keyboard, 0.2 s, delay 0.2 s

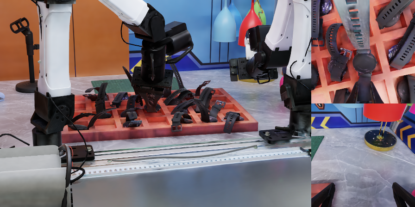R 289 389 1545, -5 40 92, 100 -4 7, 96. L -11 403 1291, -4 89 45, 99 8 -8, 20. Camera 471, 0 30 95, 100 0 0

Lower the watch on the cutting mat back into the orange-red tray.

L> a1 f4 x5
